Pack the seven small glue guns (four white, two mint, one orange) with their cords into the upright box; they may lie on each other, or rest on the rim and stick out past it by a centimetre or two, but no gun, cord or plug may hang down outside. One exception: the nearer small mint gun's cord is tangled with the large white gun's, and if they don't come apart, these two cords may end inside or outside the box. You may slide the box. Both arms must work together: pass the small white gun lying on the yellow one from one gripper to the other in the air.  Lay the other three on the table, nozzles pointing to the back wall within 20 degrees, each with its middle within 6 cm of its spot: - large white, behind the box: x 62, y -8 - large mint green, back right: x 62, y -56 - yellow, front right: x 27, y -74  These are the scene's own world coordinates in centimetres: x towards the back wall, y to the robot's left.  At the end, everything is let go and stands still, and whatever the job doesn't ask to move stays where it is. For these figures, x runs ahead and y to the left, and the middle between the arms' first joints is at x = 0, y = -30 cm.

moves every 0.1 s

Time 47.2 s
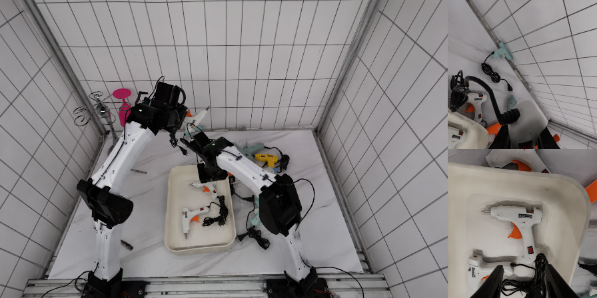C550 R489695375489597523597506522047 L461646413510564576546429553027

R523464489 L517493477499503499490
R530466487502499500500 L524490465499504498490
R523472491503498500500 L518482469501504497490
R528481489503497500500 L510478465499506499490
R533489488504497500500 L505478464497508502490
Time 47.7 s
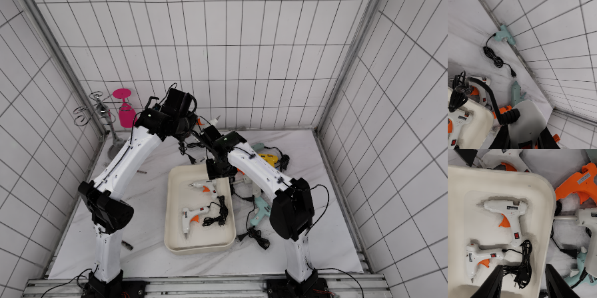C550 R499687372490597524598505521047 L470649404514568572551433554027

R535493489504497500500 L502484464495509503490
R535488494507497502500 L506489458493513505490
R533485498510496504500 L510495452491516506490
R529488497509496503500 L509494454492515505490
R529488497509496503500 L506503458493513504490
